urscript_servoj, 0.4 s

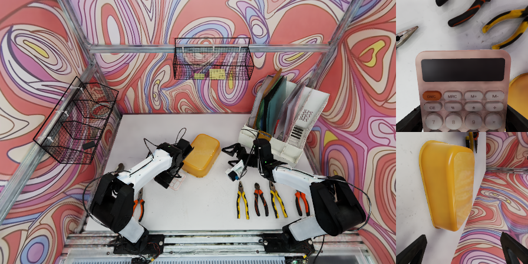R joints 20 87 41 13 -35 -110, 342 -79 128, 46 77 -45, 23 38 89, 89. L joints -32 92 66 -64 -19 -91, 263 202 94, 18 26 -95, 87 -50 2, 86. Camera -120 59 885, 63 0 -78, -1 -100 -1
servoj([0.3540, 1.5220, 0.7166, 0.2242, -0.6044, -1.9143]) # right
rq_move(4) # right
servoj([-0.5579, 1.5970, 1.1604, -1.1227, -0.3267, -1.5913]) # left
rq_move(15) # left

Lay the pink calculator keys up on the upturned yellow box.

rq_move(0) # right
servoj([-0.5938, 1.6469, 1.3647, -1.1451, -0.3226, -1.0937]) # left
rq_move(33) # left
